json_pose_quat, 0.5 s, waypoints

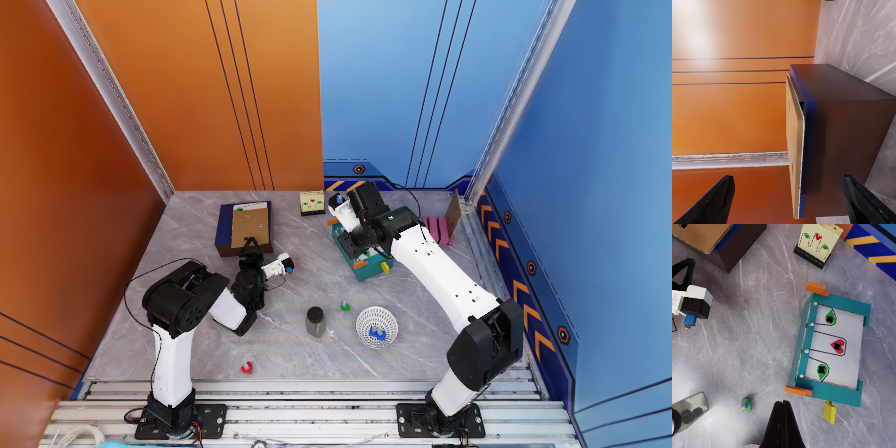R 365 -97 234, 50 29 -82, 63 -77 11, 0. L 438 190 94, 99 16 -4, -4 0 -100, 76. Camera -134 -58 879, 65 0 -76, 0 -100 0
{"right": {"position": [0.365, -0.097, 0.234], "rotation": [0.048, -0.892, -0.337, -0.297], "gripper": 0.000}, "left": {"position": [0.438, 0.190, 0.094], "rotation": [0.529, -0.546, 0.471, -0.447], "gripper": 0.076}}

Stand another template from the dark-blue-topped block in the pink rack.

{"right": {"rotation": [0.049, -0.892, -0.337, -0.297]}, "left": {"position": [0.468, 0.194, 0.092], "rotation": [0.528, -0.546, 0.478, -0.441]}}
